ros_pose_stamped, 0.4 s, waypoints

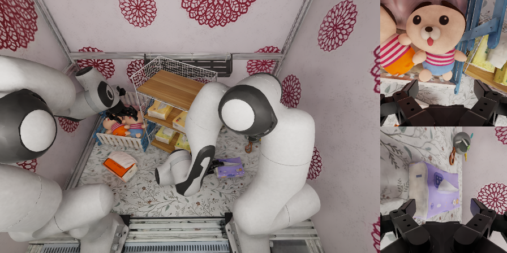R 259 -201 77, 31 -85 -43, 1 -45 90, 85. L 473 264 208, 11 -22 -97, 0 -98 22, 85. Camera -140 -48 878, 65 -2 -76, -2 -100 1
right_pose: {position: {x: 0.2590, y: -0.2014, z: 0.0766}, orientation: {x: 0.840, y: 0.089, z: 0.132, w: 0.519}}
right_gripper: {position: 0.0849}
left_pose: {position: {x: 0.4729, y: 0.2641, z: 0.2077}, orientation: {x: 0.992, y: 0.004, z: 0.053, w: 0.112}}
left_gripper: {position: 0.0850}

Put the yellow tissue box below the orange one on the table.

right_pose: {position: {x: 0.2597, y: -0.1970, z: 0.1148}, orientation: {x: 0.837, y: 0.098, z: 0.132, w: 0.521}}
right_gripper: {position: 0.0850}
left_pose: {position: {x: 0.4732, y: 0.2643, z: 0.2079}, orientation: {x: 0.992, y: 0.003, z: 0.052, w: 0.111}}
left_gripper: {position: 0.0849}
